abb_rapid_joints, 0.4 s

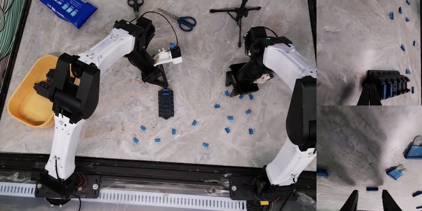R joints 5 111 72 -55 -16 78, 321 -227 21, -9 26 -96, -96 -29 1, 34. L joints -27 138 108 -66 45 48, 338 -1 33, -38 -59 -71, -83 -12 54, 0. Camera -2 -5 845, 31 3 -95, 1 -100 -3
T_ROB_R: MoveAbsJ [5.2,111.0,72.1,-55.4,-15.9,78.2], vmax, fine, tool0;
T_ROB_R: g_MoveTo 34.1;
T_ROB_L: MoveAbsJ [-26.8,137.9,108.2,-66.4,44.5,47.7], vmax, fine, tool0;
T_ROB_L: g_MoveTo 0.0;

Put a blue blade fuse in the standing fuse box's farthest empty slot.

T_ROB_R: MoveAbsJ [5.3,111.3,70.6,-53.9,-15.9,78.1], vmax, fine, tool0;
T_ROB_R: g_MoveTo 34.8;
T_ROB_L: MoveAbsJ [-27.0,139.8,108.0,-66.7,45.2,47.5], vmax, fine, tool0;
